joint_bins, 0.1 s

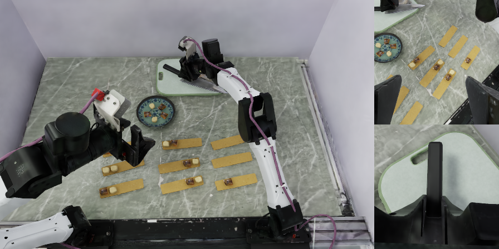R joints 19 154 133 -14 -33 -20, 610 -12 61, 48 74 -47, 84 -55 -1, 21. L joints -54 47 69 -41 -9 -11, 167 99 351, 67 -67 -32, -67 -73 13, 88. Camera -179 6 955, 52 -3 -85, -2 -100 3

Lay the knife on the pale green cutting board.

128 129 128 128 128 128 26 128 128 128 128 128 128 255
